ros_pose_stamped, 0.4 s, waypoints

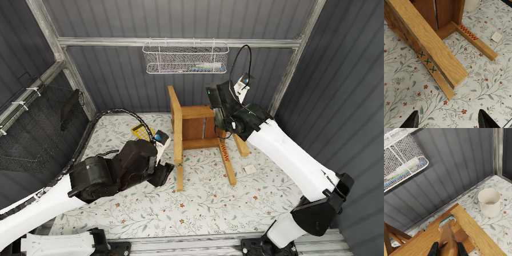R 391 -160 405, 90 -29 -34, -40 -85 -34, 18. L 204 71 291, 63 -43 -64, -56 -83 0, 58. Camera -121 -5 805, 68 -3 -73, -2 -100 2
right_pose: {position: {x: 0.3906, y: -0.1602, z: 0.4046}, orientation: {x: -0.771, y: 0.274, z: -0.575, w: 0.018}}
right_gripper: {position: 0.0181}
left_pose: {position: {x: 0.2036, y: 0.0707, z: 0.2910}, orientation: {x: 0.867, y: -0.267, z: 0.403, w: 0.123}}
left_gripper: {position: 0.0579}

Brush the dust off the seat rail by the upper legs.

right_pose: {position: {x: 0.3848, y: -0.1562, z: 0.3968}, orientation: {x: -0.790, y: 0.235, z: -0.567, w: 0.017}}
right_gripper: {position: 0.0000}
left_pose: {position: {x: 0.2036, y: 0.0707, z: 0.2911}, orientation: {x: 0.866, y: -0.267, z: 0.404, w: 0.123}}
left_gripper: {position: 0.0577}
